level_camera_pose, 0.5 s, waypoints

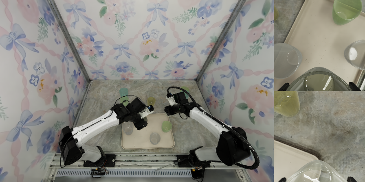R 246 754 447, -20 86 48, 92 -1 39, 73. L 35 687 323, 46 86 23, 44 1 -90, 72. Camera 873, 0 77 64, 100 0 0
R562688362480586548592499539073 L509672331546586523544501410072

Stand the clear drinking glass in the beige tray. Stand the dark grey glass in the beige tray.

R537691356470586542580499560032 L509682313550583525545500411032
